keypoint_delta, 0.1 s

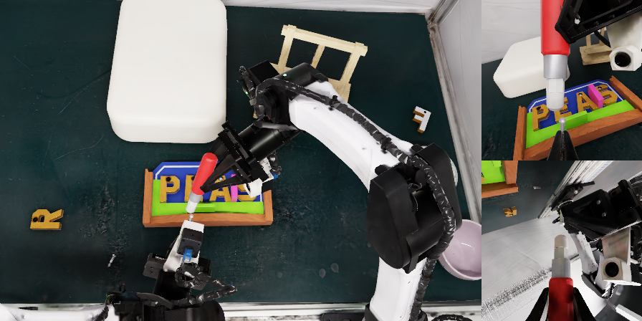R -13 663 239, -79 31 -53, 42 -37 -83, 23. L -41 738 177, 16 26 95, 96 19 -22, 3. Camera 860, 6 92 38, 100 -7 0

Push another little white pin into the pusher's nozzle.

R500501500512496481493513519 L498502500492497503500498500
